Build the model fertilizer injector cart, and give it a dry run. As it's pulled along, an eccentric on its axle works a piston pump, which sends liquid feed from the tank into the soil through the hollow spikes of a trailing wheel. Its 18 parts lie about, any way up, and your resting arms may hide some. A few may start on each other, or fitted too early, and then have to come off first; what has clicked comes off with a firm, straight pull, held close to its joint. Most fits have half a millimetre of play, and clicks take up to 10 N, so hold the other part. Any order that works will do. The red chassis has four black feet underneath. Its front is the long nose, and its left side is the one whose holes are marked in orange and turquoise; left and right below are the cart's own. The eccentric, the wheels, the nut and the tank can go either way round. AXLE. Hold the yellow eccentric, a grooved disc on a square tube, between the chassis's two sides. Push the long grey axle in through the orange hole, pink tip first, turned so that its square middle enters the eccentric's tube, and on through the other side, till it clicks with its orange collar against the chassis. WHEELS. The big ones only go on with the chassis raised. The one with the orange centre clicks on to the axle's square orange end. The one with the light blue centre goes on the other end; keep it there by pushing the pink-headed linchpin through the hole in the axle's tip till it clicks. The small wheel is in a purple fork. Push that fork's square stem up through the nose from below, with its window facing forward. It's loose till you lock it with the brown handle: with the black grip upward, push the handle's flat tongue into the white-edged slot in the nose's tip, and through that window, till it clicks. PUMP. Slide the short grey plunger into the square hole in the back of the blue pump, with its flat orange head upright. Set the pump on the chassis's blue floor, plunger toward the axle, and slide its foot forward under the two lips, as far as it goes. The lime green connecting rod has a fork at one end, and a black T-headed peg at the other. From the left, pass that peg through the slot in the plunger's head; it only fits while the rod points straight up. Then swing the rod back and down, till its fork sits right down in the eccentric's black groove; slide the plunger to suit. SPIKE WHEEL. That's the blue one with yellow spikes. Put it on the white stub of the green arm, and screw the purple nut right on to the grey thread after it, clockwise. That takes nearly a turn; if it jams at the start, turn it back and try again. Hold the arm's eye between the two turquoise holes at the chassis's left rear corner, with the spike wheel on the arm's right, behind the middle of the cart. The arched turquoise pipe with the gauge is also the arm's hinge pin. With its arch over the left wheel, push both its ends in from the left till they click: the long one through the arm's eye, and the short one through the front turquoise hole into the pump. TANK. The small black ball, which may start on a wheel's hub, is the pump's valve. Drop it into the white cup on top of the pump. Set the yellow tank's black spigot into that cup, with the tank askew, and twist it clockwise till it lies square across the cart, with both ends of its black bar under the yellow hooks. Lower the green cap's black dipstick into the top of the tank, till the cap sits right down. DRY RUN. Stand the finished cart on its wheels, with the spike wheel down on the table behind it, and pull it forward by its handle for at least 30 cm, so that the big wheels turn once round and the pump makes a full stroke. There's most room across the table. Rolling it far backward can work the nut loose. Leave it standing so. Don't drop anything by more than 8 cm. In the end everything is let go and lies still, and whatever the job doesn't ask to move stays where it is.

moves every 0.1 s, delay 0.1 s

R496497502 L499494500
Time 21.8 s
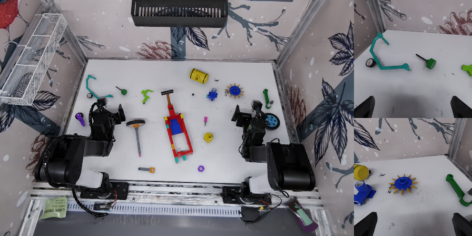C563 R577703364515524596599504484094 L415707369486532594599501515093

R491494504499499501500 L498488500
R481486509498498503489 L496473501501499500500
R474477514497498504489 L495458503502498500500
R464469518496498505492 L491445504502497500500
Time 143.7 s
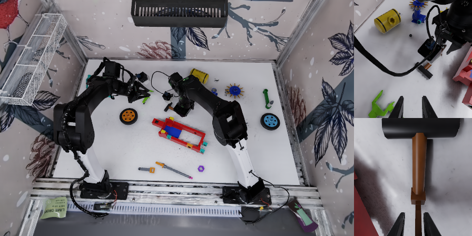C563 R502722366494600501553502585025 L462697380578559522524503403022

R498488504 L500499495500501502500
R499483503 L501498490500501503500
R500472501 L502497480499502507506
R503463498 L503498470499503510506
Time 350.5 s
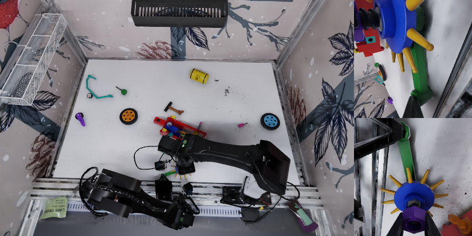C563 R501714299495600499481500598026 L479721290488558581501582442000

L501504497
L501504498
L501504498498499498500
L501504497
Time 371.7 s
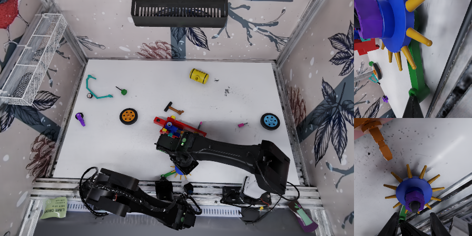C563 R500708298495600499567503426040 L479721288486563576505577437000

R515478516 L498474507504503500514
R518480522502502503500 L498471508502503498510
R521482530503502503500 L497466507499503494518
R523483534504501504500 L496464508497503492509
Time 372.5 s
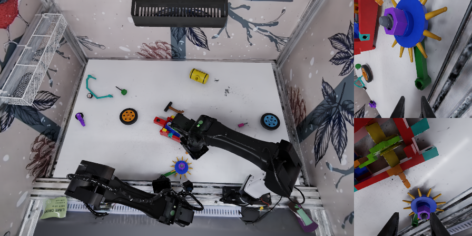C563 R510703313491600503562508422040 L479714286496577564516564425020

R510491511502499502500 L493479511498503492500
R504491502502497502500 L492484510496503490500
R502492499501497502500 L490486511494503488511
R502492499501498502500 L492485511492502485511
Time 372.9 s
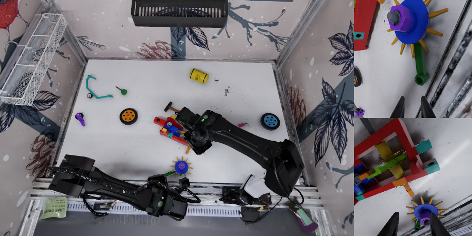C563 R513702317491600504561509421040 L478712286505584554523551417025

R502492499 L494487510492502485513
R502492499 L494489509491502485508
R502493499 L493491508491502485507
R501496499 L494492507491502484500
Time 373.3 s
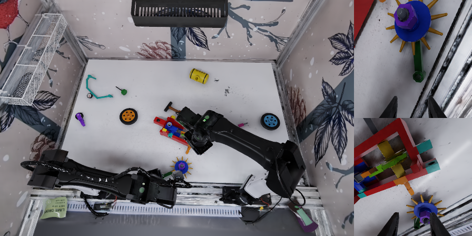C563 R513701316490599505562511422040 L476711286520590538531531410038

L495498506491502484500
L496502506492502485500
L497502507496501490500
L499500507499501492500
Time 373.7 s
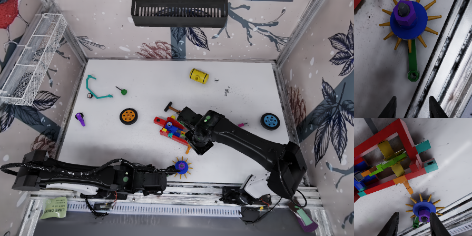C563 R513700316490599505562510423040 L474713286533592523534511407040

L500499507501501493500
L497501509501500493500
L495502510501499493500
L496502510501499493500
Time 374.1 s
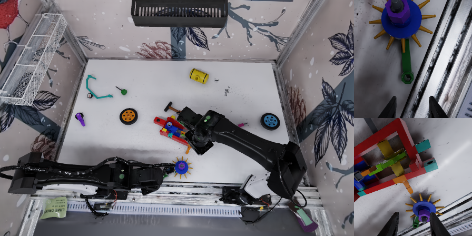C563 R513700316490599505562510423040 L475715285539591515534502406040

L497500510503499494500
L498497510505499496500
L499494511507499498500
L498494512508499499500
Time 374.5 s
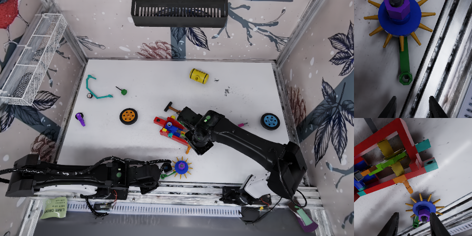C563 R513700316490599505562510423040 L475717285543590512533496406040

L496494512508498500500
L495495512508498500500
L495495512507498500500
L495497510506498501500
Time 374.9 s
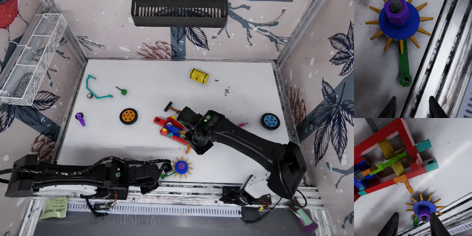C563 R513700316490599505562510423040 L476715285545588514533498406040

L494500508504498502500
L495502504503498503500
L497502502
L498501501
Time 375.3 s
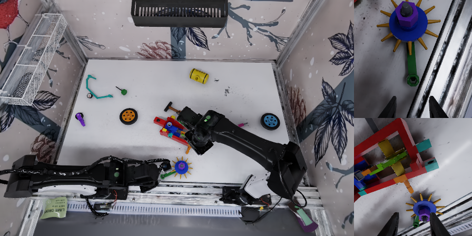C563 R513700316489599505562510423040 L474715288543588519535503406040

hold
hold
L501500498
L501500498
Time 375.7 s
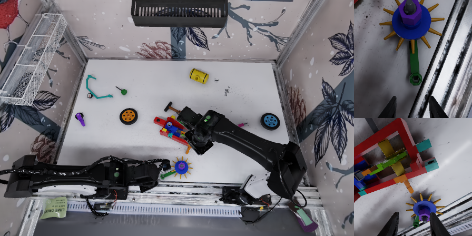C563 R513700316489599505562510423040 L474715288542589519535503406040

hold
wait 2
L504504500499499499500
L506509500499497499500
L510515501499495498495
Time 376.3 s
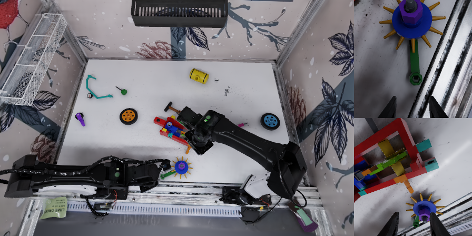C563 R513700316489599505562510423040 L474716288541589519536503407040

L511517501499494498495
L512516502500493497500
L511508503501495496500
L511506503501497495500
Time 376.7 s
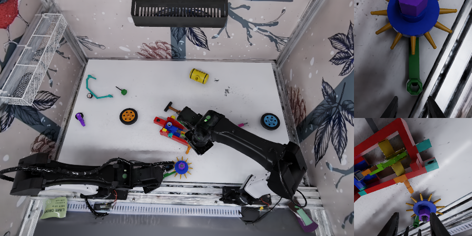C563 R513700316489599505562510423040 L476722288538590520541503409036

L509505504501498496500
L508507504501499497500
L507508504
L506507504
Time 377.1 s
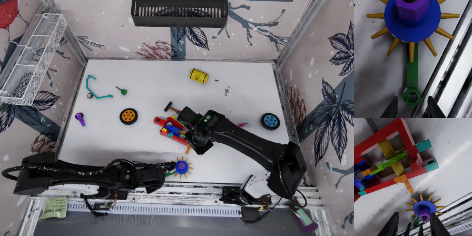C563 R513700316489599505562510423040 L478724288540589520542502409036

L506506503
L506506504
L505504504
L503503503
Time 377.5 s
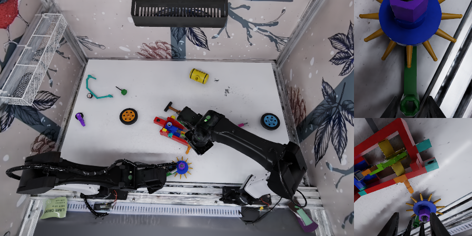C563 R513700316489599505562510423040 L479726288540589520542502409036

L502501503
L501501503
L500502503
L500502503
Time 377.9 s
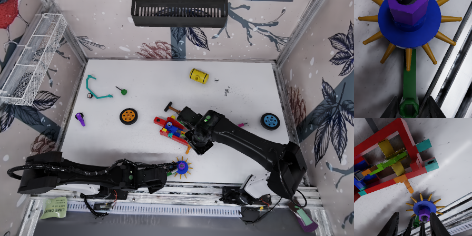C563 R513700316489599505562510423040 L480726288541589520542501409036

L500501502
hold
hold
hold
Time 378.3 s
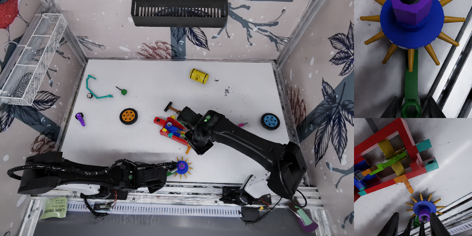C563 R513700316489599505562510423040 L480726289542588521543501410036

hold
L499501500500500501465
L499501500500499500465
L499501500500499500482
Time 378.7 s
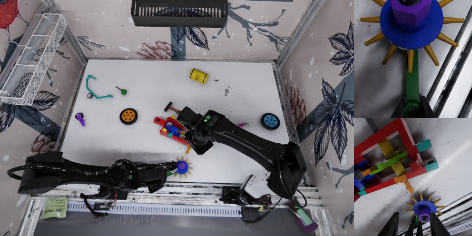C563 R513700316489599505562511423040 L480726289542588521542501409020

L499501500500499500482
L499501500500500501482
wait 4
R501495501502499500500 L499495500
R502489502503498500500 L499489500
R504478505506496500506 L495479505500497500490
R508468506508493500506 L492468509500494500490
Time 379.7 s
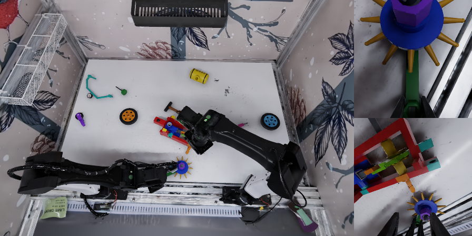C563 R512698317488599507563513423042 L479726289540589521543502410020

R513463508512489499500 L488463519500489499490
R518462509515486499500 L487461526500485497490
R521471510518484498500 L483464530500482498490
R522480512519483497500 L479466529500482499490
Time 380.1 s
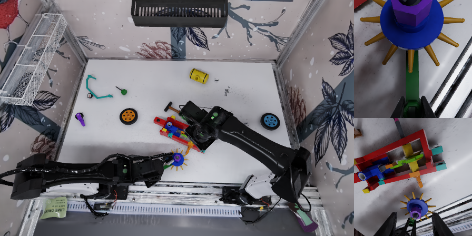C563 R514687320485597518570524433045 L474717297536589527555502417020

R521490514520482497500 L484465529499484498490
R520499516521481497500 L489462530498486497490
R517503519522481498500 L501461529495492497490
R513502521523480499500 L511460526493498496490
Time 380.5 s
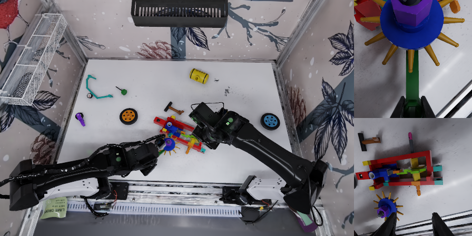C563 R521686322483593531581532450045 L469708308530590532571502429020

R510501522524480501500 L520463524490505496490
R508500523525479501500 L523466522489508495490
R507499523526479501500 L524468523488510493490
R506497523526479502500 L524469524489511491490
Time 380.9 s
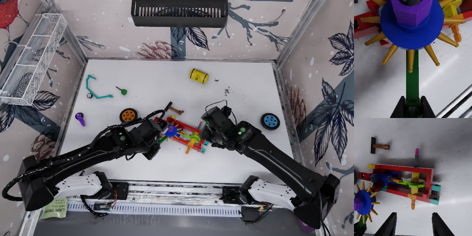C563 R526689327477586545588539471045 L474699318529593523572495430020

R504496523526478502500 L522471527489511489490
R503496522526478503500 L522472528490511488490
R500495521526477503500 L520474529491511487490
R499494520526476503500 L518476530493511486490
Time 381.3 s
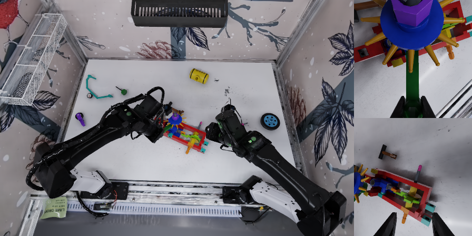C563 R531692332469576557591542494045 L478694331535593512569483429020

R498492520526475503500 L515478531494510484490
R498491519527475503500 L513479533495510483490
R498491518528474503500 L511480535496509482490
R497490516529474503500 L510480535497509482490
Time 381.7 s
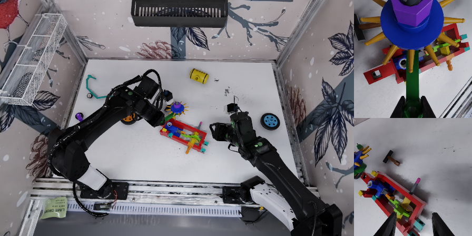C563 R536694337458565563590541516045 L480692344544590504564472429020

R497489516529473504500 L507482535498509481490
R496487515530473504500 L505483535499508481490
R496488515530473503500 L502485535500507480490
R496488513530472502500 L500485534501507480490
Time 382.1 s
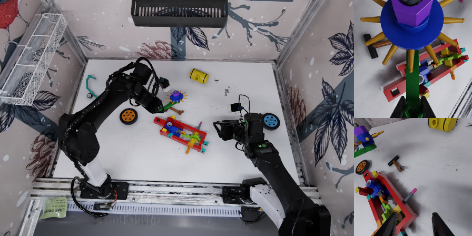C563 R540696343446552566584538539045 L478693358554584500560462429020

R497488512531472502500 L498485534502507480490
R497487510531473502500 L496485534503506480490
R494486504526478502500 L494486533504506479490
R491484498520484501500 L492487532505505479490
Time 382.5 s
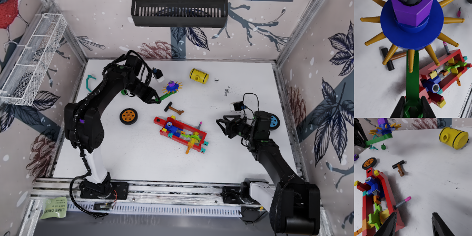C563 R543698348433540563574530560045 L473695370563577500555455430020

R490484495515489501500 L495488529506506479490
R492489494511492501500 L498488527506507479490
R494493495508494501500 L512488515506510481490
R495495495506495501500 L523487504506512482490
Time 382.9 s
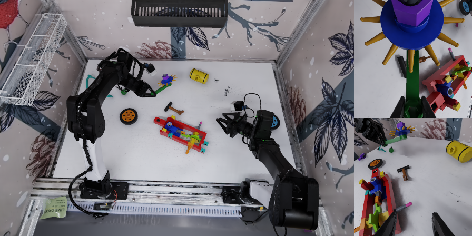C563 R542695348429533562570524567045 L468698380572569500548450428020

R496496496504497501500 L535486488505514485490
R498496498503498500500 L544485480504515487490
R499497499 L550488473503516489490
R500498500 L550491469502516490490
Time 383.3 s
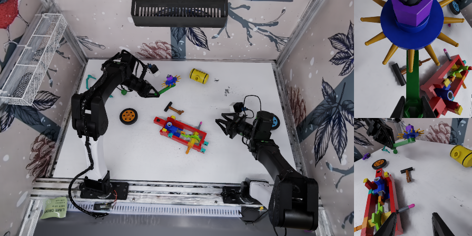C563 R541694347427531561568522570045 L477699376575566493538449423020

L547491470502514490490
L544488472502513490490
L544486473503513490490
L545483473503513490490
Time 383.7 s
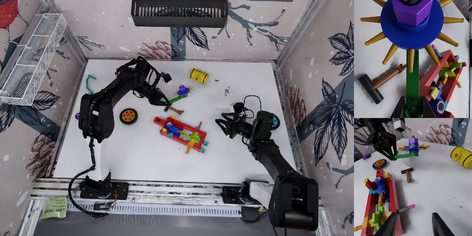C563 R541694347427531561568521571045 L488703367573566482527448419020

L545484471502513490490
L544485470501513490490
L532485478500510491490
L529486480499509491490
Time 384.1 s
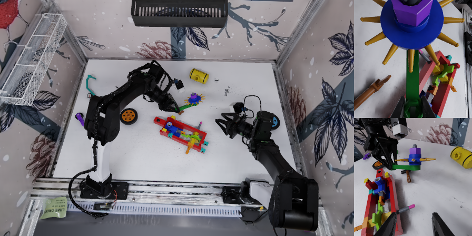C563 R541694347427531561568521571045 L499704358572565475517449416020

L528487482498508491490
L528488483498508491490
L525488486498507491490
L525487487499507491490
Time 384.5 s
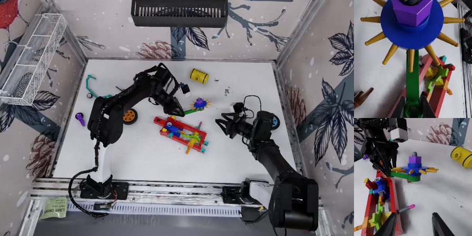C563 R541694347427531561568521571045 L504705354570565470512448415020

L523484490499506491490
L522483491499505491490
L521483491499505491490
L520484491499505491490
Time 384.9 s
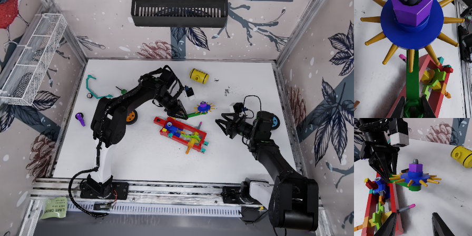C563 R541694347427531561568522570045 L507705351569565468509448415020

L520485492499505491490
L520485492499505491490
L519484493499504491490
L516483494498504491490
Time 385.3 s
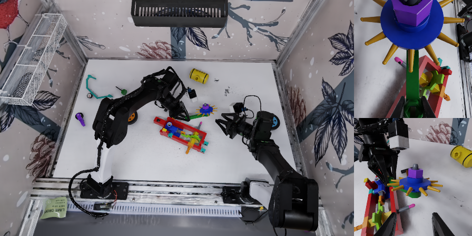C563 R541694347427531561568522570045 L509706350568565466507449415020

L514482496498503491490
L513483496498503492490
L512483495498503492490
L511483495498503492490
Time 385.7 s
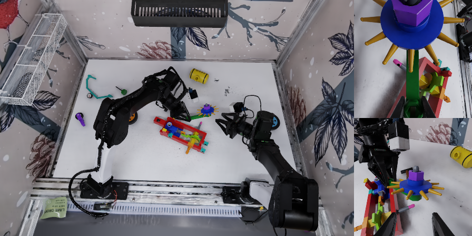C563 R541694347427531561568521570045 L510705350569565467506449414020

L510485495498503492490
L507489495498502494490
L504493496498501496490
L502496498
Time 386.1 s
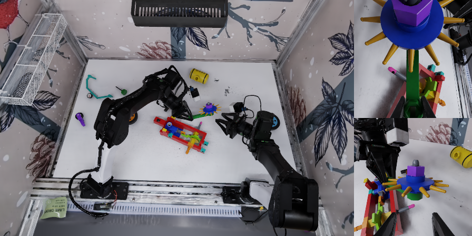C563 R541694347427531561568521570045 L513702349572560464502447415020

L501498499
hold
hold
hold
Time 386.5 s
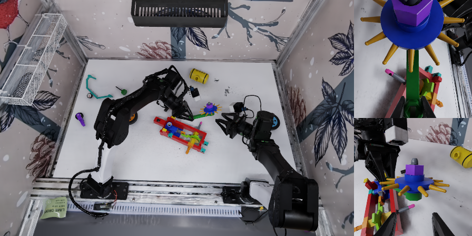C563 R541694347427531561568521570045 L513702348572559463501446416020

R497502502
R494503505499500501500
R489505509
R487506511
R488504512
R493500510
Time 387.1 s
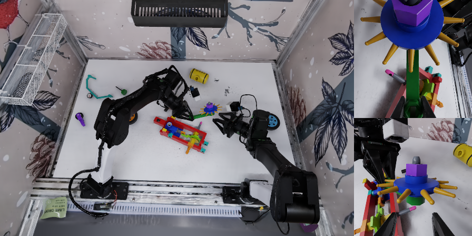C563 R537696349426532559567523571045 L513702349572559464501447415020

R494499510
R494500509501502501500
R492502508
R493502507
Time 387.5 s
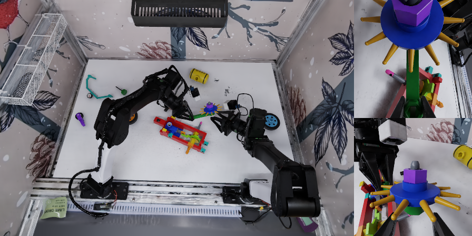C563 R535697351427532560568523570045 L513702349572559464501447415020

R494502507
R494501507
R495501505
R497500504
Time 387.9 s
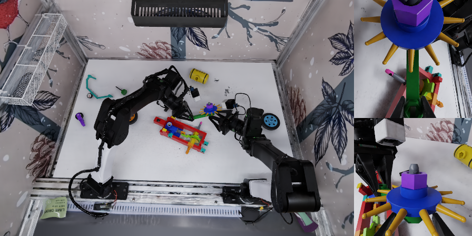C563 R534697352427532561568523570045 L513702348572559463501446416020

R498500503
R498500502
R498501502
R498501502
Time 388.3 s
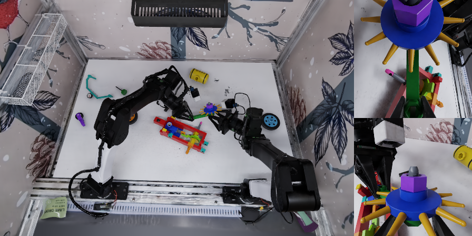C563 R534697353427532561568523569045 L513702348572559463501446416020

R498501501
hold
hold
hold
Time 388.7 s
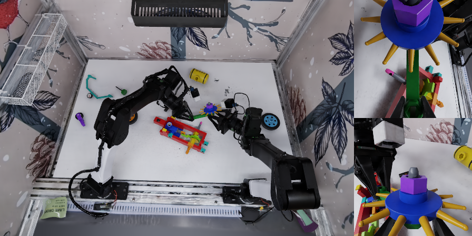C563 R534697353427531561568523570045 L513702348572559464501446416020

hold
hold
R500501500499500500460
R500501500499500500460
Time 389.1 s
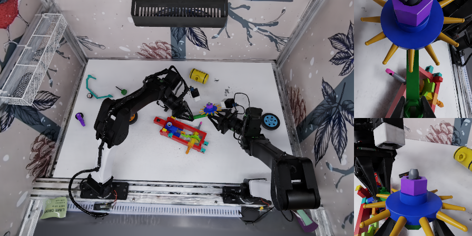C563 R533697353427531561568523570025 L513702349572559464501447415020

R500501500500500500475
R501501500500500500476
R501501500500500500476
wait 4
L500499500500500500518
L500499500500500500518
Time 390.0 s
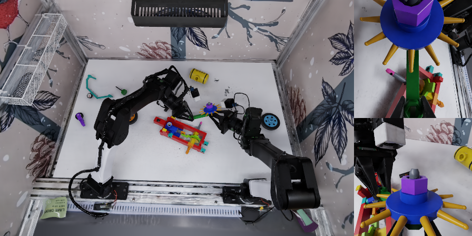C563 R533697353427531561568523570025 L513702349572559464501447415020

L500499500500500500516
hold
L500503500
L500503500
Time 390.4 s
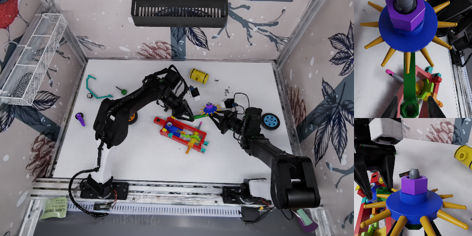C563 R533698353427531561568523570025 L513701349572559464501447415036

L495500502
L491497503
L482489508
L476481512
L467478518502500502500
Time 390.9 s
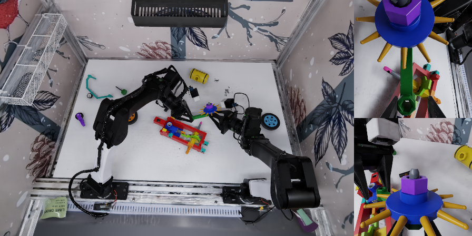C563 R533698353427531561568523570025 L510699349572560464501447415036

L460482517502499504500
L456493513502499510500
L452504511503499515500
L457507510504500516500
